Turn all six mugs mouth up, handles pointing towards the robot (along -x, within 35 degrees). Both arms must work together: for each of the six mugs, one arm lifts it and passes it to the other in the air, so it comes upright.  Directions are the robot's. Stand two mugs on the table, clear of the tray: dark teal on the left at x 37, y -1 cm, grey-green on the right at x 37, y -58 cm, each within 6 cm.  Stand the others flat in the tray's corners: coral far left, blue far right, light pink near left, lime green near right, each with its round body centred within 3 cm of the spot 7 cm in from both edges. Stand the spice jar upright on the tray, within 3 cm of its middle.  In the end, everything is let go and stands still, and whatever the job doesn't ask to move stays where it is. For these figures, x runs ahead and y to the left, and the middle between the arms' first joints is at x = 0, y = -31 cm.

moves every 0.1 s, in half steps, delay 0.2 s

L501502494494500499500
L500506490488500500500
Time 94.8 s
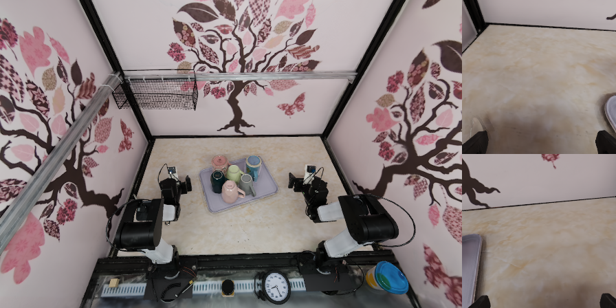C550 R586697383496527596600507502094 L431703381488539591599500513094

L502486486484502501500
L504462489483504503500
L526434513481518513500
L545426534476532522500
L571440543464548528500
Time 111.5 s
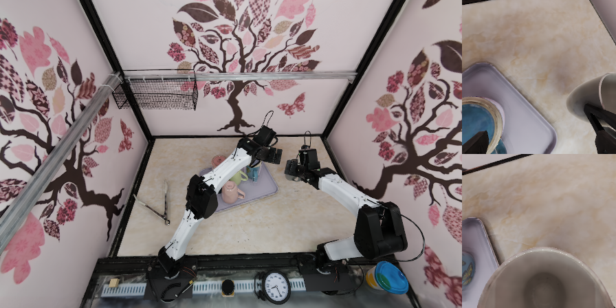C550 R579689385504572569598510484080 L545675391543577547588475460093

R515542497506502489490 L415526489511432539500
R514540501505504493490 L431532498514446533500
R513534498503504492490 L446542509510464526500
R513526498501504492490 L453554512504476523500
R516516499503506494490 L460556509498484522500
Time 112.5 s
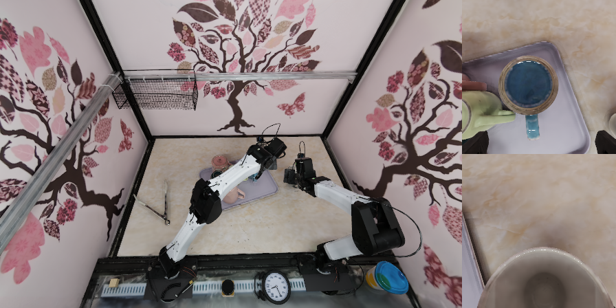C550 R580699383507572569599502487080 L532679387503580560600495501093

R515510495501506494490 L481532503499494514500
R513508496499504496490 L487528502498496510500
R509504497 L493518503499498506500
R504500501 L496518501
L498516500
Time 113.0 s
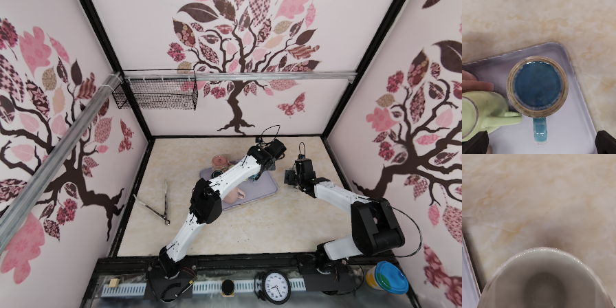C550 R581700382510572569599500486080 L530680387498579561600499504093

L500514500
L500510500
L500506500
hold
hold
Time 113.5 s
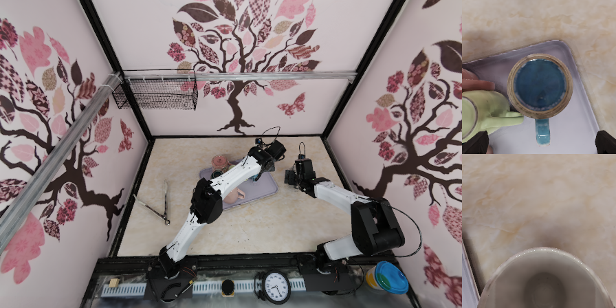C550 R581700382510572569599499486080 L530683387496579561600501505093

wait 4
R500510498498500500490 L506500509503500496500
R500522498494500499490 L513502519505502493500
R500520498494500499514 L510526532505502495500
R500514498496500499514 L504550543
R499506496496500499512 L499566551
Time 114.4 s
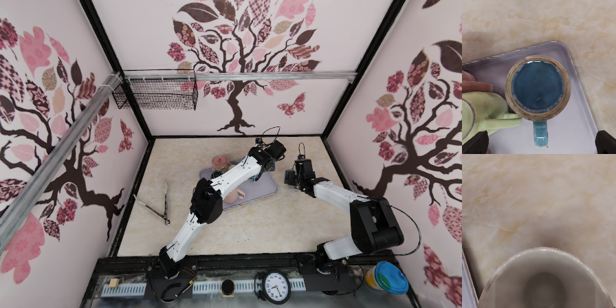C550 R582702383511573568599499485081 L530683388497579562600500505093

R500506490496500499500 L499572551
R500508488494500499500 L501564549498502498500
R500510488494500499500 L506552548
R500510488492500499500 L507540538
R501510486492500499500 L506528532501504496500
